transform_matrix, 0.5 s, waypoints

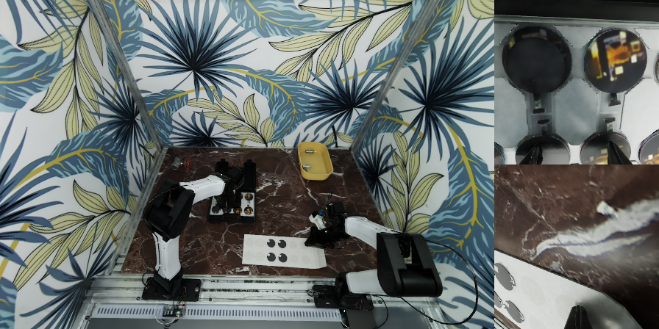R 185 -211 14, 2 50 -86, -2 -86 -50, 0. L 338 117 28, 17 -9 -98, 2 -100 9, 49. Camera -145 32 870, 66 2 -75, 4 -100 1
right matrix: 1.000 -0.017 0.019 0.185 -0.024 -0.864 0.503 -0.211 0.008 -0.503 -0.864 0.014; gripper: 0.000
left matrix: 0.986 0.019 0.168 0.338 0.034 -0.996 -0.085 0.117 0.165 0.090 -0.982 0.028; gripper: 0.049

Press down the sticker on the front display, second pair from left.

right matrix: 0.999 -0.032 -0.009 0.177 -0.024 -0.881 0.472 -0.216 -0.023 -0.471 -0.882 0.005
left matrix: 0.990 0.007 0.144 0.338 0.019 -0.997 -0.080 0.118 0.143 0.082 -0.986 0.055
